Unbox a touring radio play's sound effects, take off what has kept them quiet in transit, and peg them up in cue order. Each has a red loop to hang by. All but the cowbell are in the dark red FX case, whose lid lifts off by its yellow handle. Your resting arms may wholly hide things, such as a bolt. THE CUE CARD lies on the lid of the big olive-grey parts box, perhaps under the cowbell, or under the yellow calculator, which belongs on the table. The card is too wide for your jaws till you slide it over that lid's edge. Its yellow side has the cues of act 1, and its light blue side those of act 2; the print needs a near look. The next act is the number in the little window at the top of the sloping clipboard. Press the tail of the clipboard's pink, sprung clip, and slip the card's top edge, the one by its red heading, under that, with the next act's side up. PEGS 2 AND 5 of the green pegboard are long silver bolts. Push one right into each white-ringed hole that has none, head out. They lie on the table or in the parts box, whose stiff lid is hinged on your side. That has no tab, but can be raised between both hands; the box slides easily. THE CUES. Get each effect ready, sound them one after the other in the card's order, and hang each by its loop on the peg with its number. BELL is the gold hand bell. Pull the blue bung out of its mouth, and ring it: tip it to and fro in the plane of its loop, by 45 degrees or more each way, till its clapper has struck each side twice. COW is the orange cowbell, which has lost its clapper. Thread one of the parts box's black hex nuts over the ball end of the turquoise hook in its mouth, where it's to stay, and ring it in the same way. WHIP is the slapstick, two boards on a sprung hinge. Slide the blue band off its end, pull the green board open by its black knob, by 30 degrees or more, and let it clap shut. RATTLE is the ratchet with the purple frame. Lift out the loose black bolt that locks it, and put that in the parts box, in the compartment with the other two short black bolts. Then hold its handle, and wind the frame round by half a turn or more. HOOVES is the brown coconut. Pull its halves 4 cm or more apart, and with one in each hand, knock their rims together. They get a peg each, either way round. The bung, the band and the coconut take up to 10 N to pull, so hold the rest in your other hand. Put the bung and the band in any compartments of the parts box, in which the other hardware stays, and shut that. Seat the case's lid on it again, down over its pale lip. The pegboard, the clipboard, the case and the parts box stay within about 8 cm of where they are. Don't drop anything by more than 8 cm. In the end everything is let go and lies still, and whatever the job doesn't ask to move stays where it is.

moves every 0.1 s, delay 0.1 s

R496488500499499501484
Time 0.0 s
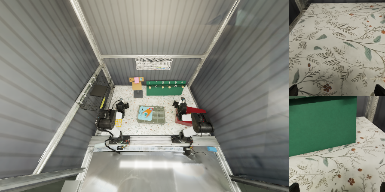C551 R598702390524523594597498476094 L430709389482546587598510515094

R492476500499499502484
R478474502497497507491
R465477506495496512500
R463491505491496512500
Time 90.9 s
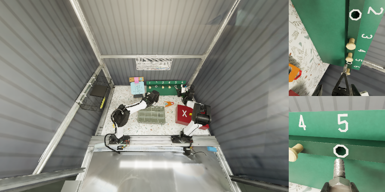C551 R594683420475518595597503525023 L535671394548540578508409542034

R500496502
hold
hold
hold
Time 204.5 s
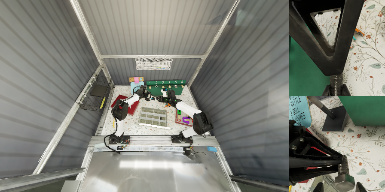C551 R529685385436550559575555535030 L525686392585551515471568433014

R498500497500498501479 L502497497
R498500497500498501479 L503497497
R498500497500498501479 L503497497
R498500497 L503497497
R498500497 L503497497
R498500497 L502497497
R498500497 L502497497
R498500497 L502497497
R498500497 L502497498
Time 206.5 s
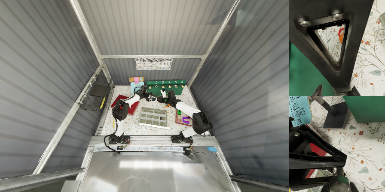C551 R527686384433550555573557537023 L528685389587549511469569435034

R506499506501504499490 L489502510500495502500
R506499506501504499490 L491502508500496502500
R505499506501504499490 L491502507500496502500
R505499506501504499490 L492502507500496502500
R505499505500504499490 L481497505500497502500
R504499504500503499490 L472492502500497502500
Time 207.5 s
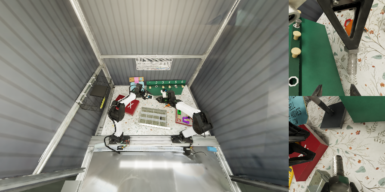C551 R528687384436551557575556535023 L515678394585549519474570434034

R502492518509504493490 L479492515494498504500
R502490525512505490490 L480496517492498504500
R501491530514505487490 L479503519490498505500
R500494526512504489490 L485514515489499505500
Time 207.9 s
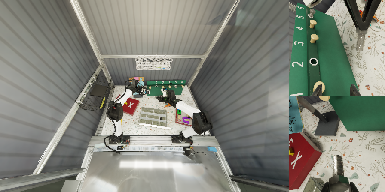C551 R530686389443551564581548534023 L507667401583549525478571434034

R502493528514505487490 L487521512488499505500
R503491532517506486490 L490524509487499505500
R502487538520507484490 L496523506489500504500
R502484539521507485490 L499523503490501503500
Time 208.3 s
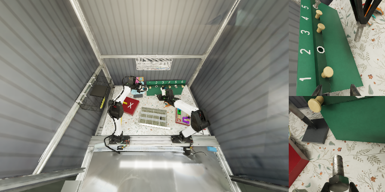C551 R532687396453552571588533533023 L501664407581552527479568430034

R502484533518506488490 L502525499491502503500
R502483529517505490490 L504525499492502503500
R501483527515504491490 L504524500493502502500
R499483525514504492490 L504524501494502502500
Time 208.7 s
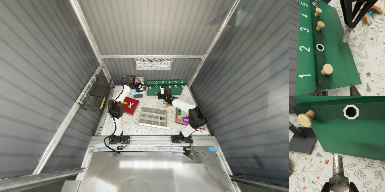C551 R534686404463548580593518532023 L500664407580554526479566428034

R498484523513503493490 L504521500494502502500
R497486518511502495490 L504513499496502501500
R497486517511502496490 L503503498
R497486518511502496490 L503497498
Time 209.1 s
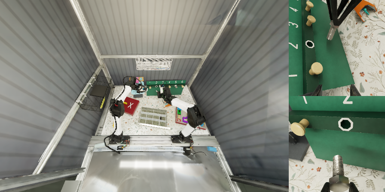C551 R536685409469545584595508530023 L500671407579557522477561424034

R496486519511503496490 L502496499
R496485518511502496490 L501497499
R495486514509502498490 L501497499
R496486511508501499490 L501498499
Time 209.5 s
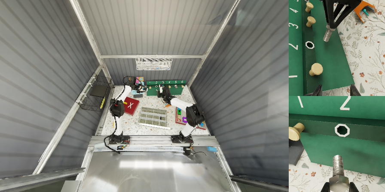C551 R536685411473543586596503529023 L500671407580556521477561425034

R495487510507500500490 L500498500
R495488509506500501490 L500498500
R494488509506500501490 L500498500
R495489508505500501490 L500498500
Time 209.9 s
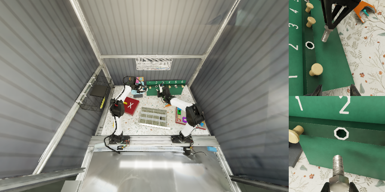C551 R536684413473541587596501529023 L500671407580556521477561425034

R497492505504500501490 L499498500
R499496502 L500498500
hold
hold
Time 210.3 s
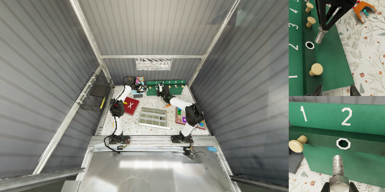C551 R535681415473537589596501529023 L500671407580556521477561425034

R500503499
R500503499
R500503499
R500503499
R500503499
R500503499
R500503499
R500503499
R500501502500501499490
R500500505
R500498508501502499490
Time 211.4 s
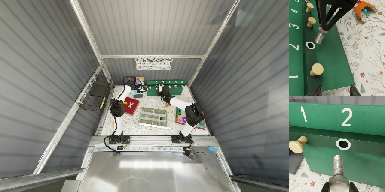C551 R535681415473537589596501528022 L500670407580556522477562425034

R499493510
R499489511503502500490
R499487511503502500490
R500490507
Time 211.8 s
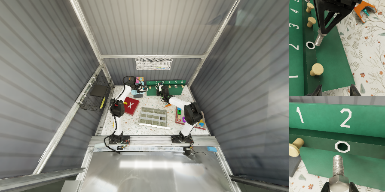C551 R535682417475537589596500527022 L500670407580556522477562425034

R500493505
R501495502
R500495502
R500495502
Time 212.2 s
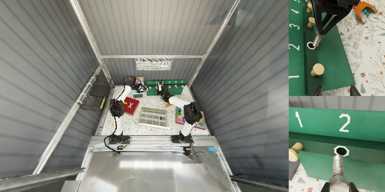C551 R535681418476536590597500526022 L500670407580556522477562425034

R500495502
R500495502
R500497501
hold
R501502499
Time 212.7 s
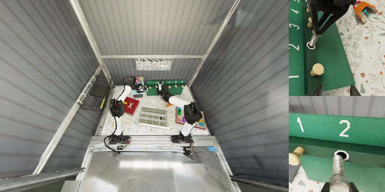C551 R534679419476535591597500526022 L500670407580556522477562425034

R501503499
R501502499
R501502499
hold
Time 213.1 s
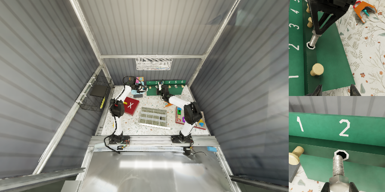C551 R535679419476535590597500526023 L500670407580556522477562425034

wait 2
R501502501501500500490
R501503503502501501490
R500504505
R500504506
R501502505
R503498505
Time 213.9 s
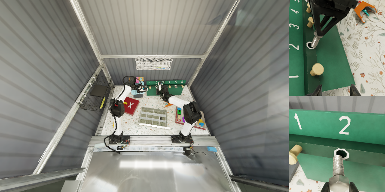C551 R534681420476536590597499526023 L500670407580556522477562425034

R505495505503500501490
R507495505503500502490
R507495504503500502490
R508495504503500502490
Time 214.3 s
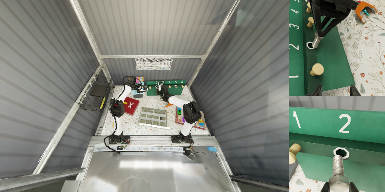C551 R535682420476536590597499526023 L500670407580556522477562425034

R507496504503500502490
R504496503503500501490
R502497504503501501490
R501498506503503501490
R498498507503507500490
R497497508503511499490
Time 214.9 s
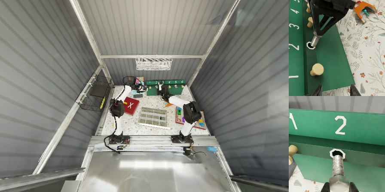C551 R536681421477536591597499525023 L500670407580556522477562425034

R499498509503511499490
R501498507502508501490
R504499505501505502490
R505499504501504502490
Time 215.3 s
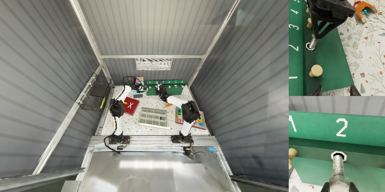C551 R534681422484534593598496519023 L500670407580556522477562425034

R504499504501503502490
R504500504501503501490
R504499504501503501490
R503500503
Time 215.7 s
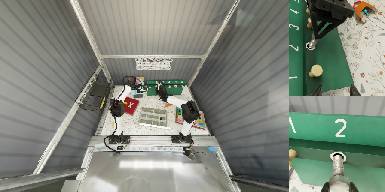C551 R534681422485534593598497517023 L500670407580556522477562425034

R502500502
hold
hold
hold
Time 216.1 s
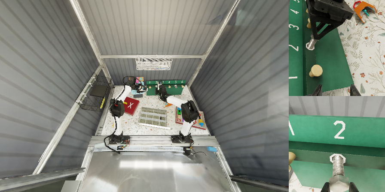C551 R534681423485533593599497517023 L500670407580556522477562425034

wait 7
R499500501499505499490
R497500502499510498490
R497500505500512498490
R500501507500511498490
R501501507500508499490
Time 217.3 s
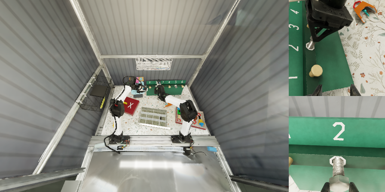C551 R533681424495533594600494507023 L500670407580556522477562425034

R500501508500505500490
R500500507500504500490
R500500505
R501500502
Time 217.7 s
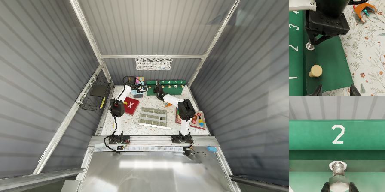C551 R533681426500534594600493503023 L500670407580556522477562425034

R501500502
R501500502
R501500502
R501500502
R501499502
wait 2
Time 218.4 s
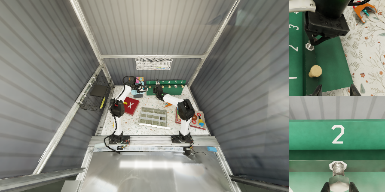C551 R533681426500534594600494502023 L500670407580556522477562425034

hold
R501500501500500500515
R501500501500500500515
R501499501500500500513
R497504498
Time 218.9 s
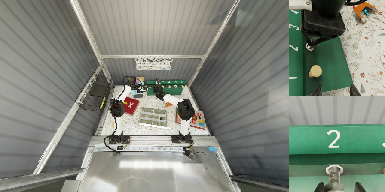C551 R534680428502532595600494500036 L500670407580556522477562425034

R494508495497497500500
R493509495497496500500
R494509495497497500500
R495509496497497499500
R497504483497496499500
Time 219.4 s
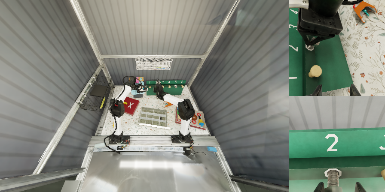C551 R534679428502531595600495500036 L500670407580556522477562425034

R498498470498494499500
R502494459496490499500
R506481456497487501500
R515481461493491503500
